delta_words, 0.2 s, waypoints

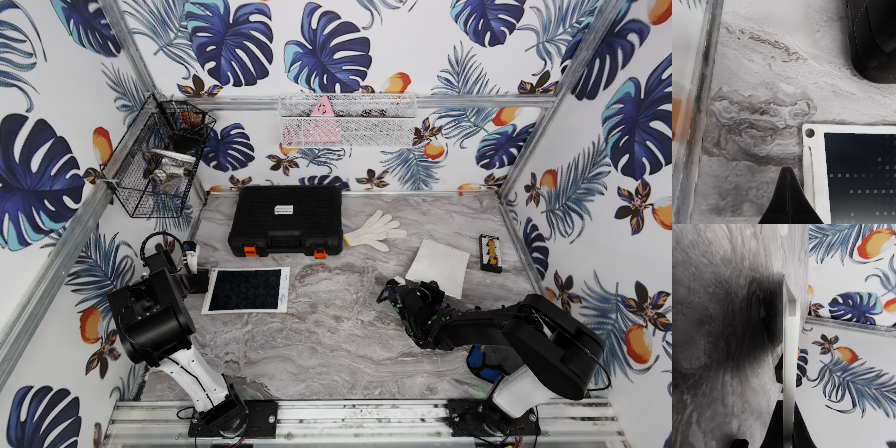R 269 808 435, 44 36 82, 14 -93 33, 5. L -420 862 496, -1 76 65, 100 -1 2, 0. Camera 897, -1 77 63, 100 1 0

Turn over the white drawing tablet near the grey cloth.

R left 9 up 5 away 8 tipaway 1 ccw 1 tipleft 2 close 5 L up 1 tipaway 0
